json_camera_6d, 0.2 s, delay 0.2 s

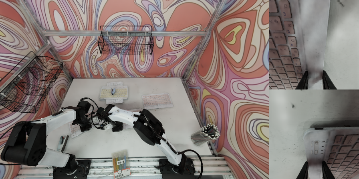R -98 268 776, 19 57 80, -15 -79 59, 26. L -333 273 782, -4 62 79, 51 69 -52, 26. Camera 797, 0 -63 -78
{"right": {"position": [-0.098, 0.268, 0.776], "rotation": [-0.969, 0.238, 0.067, -0.153, -0.789, 0.595], "gripper": 0.026}, "left": {"position": [-0.333, 0.273, 0.782], "rotation": [0.862, -0.378, 0.339, 0.506, 0.690, -0.518], "gripper": 0.026}}

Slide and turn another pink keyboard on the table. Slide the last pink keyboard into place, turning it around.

{"right": {"position": [-0.098, 0.270, 0.783], "rotation": [-0.962, 0.261, 0.074, -0.171, -0.796, 0.581], "gripper": 0.020}, "left": {"position": [-0.332, 0.272, 0.783], "rotation": [0.871, -0.378, 0.313, 0.490, 0.707, -0.509], "gripper": 0.019}}
